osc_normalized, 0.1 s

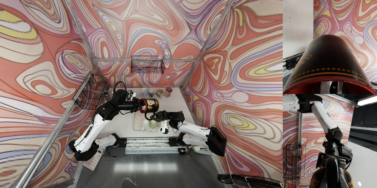R 99 -10 382, -24 90 37, -14 -41 90, 16. L 173 48 423, 25 -89 -38, 10 -36 93, 27. Camera -121 71 903, 63 -1 -77, -1 -100 1

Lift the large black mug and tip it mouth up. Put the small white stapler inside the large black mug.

[0.000, 0.000, 0.000, 0.000, 0.000, 0.000, 0.99, 0.000, 0.000, 0.000, 0.000, 0.000, 0.000, 1.00]
